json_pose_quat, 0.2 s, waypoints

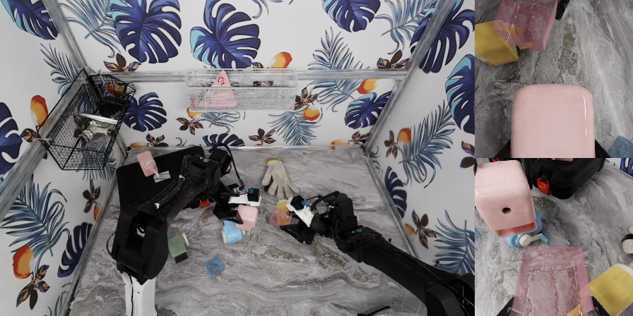R 300 -113 133, 45 74 -51, 86 -51 1, 54. L 319 35 152, -16 -57 -81, -97 25 2, 54. Camera -96 56 872, 67 -1 -74, -2 -100 0
{"right": {"position": [0.300, -0.113, 0.133], "rotation": [0.241, -0.755, -0.430, -0.432], "gripper": 0.054}, "left": {"position": [0.319, 0.035, 0.152], "rotation": [0.248, 0.585, -0.750, 0.183], "gripper": 0.054}}

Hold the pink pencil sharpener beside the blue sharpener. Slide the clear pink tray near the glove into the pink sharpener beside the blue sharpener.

{"right": {"position": [0.285, -0.099, 0.129], "rotation": [0.287, -0.715, -0.489, -0.410], "gripper": 0.013}, "left": {"position": [0.317, 0.033, 0.160], "rotation": [0.261, 0.578, -0.749, 0.191], "gripper": 0.013}}
